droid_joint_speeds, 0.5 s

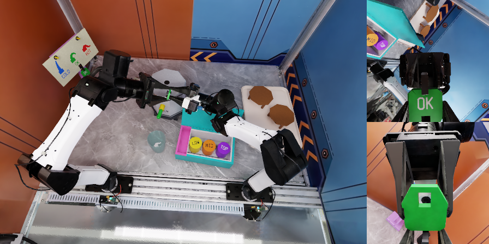R joints 36 91 51 58 -45 -33, 275 47 337, 11 97 23, 67 -25 70, 25. L joints -25 75 88 -52 44 -96, 250 62 363, 23 -86 -46, 65 -22 73, 37. Camera -141 -9 913, 46 1 -89, 6 -100 2

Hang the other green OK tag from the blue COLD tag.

[-0.11, -0.11, -0.17, 0.08, -0.08, 0.08, 0.72, 0.09, -0.03, 0.08, -0.27, -0.04, 0.17, 0.64]
